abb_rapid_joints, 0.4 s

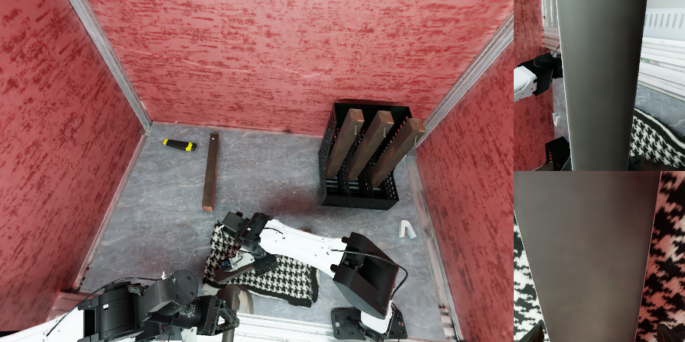R joints 59 113 81 -59 -1 -54, 182 1 51, -1 -2 -100, 92 40 -2, 71. L joints -71 40 43 -46 24 103, 7 69 215, -17 -76 -63, 1 64 -77, 28. Camera 6 5 853, 52 0 -85, -1 -100 -1
T_ROB_R: MoveAbsJ [59.3,113.0,81.1,-58.7,-0.8,-54.5], vmax, fine, tool0;
T_ROB_R: g_MoveTo 71.0;
T_ROB_L: MoveAbsJ [-71.1,40.1,42.5,-45.8,24.1,103.2], vmax, fine, tool0;
T_ROB_L: g_MoveTo 27.8;

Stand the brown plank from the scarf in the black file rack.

T_ROB_R: MoveAbsJ [59.3,112.8,81.5,-59.0,-0.8,-54.4], vmax, fine, tool0;
T_ROB_R: g_MoveTo 29.6;
T_ROB_L: g_MoveTo 0.0;
